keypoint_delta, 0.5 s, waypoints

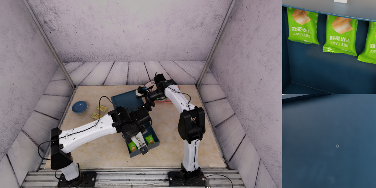R -18 658 501, -85 52 -9, -13 -4 99, 86. L -27 678 302, 19 96 19, -85 26 -46, 62. Camera 892, -1 75 66, 100 1 0

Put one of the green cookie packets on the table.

R503523502506504495511520496 L475492519519502489526490488
